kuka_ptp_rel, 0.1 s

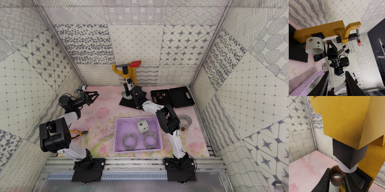R joints 37 125 92 34 -1 -1, 525 85 247, 80 60 -1, 60 -80 1, 27. L joints 20 94 49 57 76 -90, 399 284 280, 56 -82 7, -19 -5 98, 32. Camera -118 -60 895, 63 -1 -78, 0 -100 1

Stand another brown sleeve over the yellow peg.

R: PTP_REL {A1 0.03, A2 0.02, A3 -0.15, A4 0.22, A5 0.01, A6 -0.16}
R: GRIP(0.0)
L: GRIP(31.7)
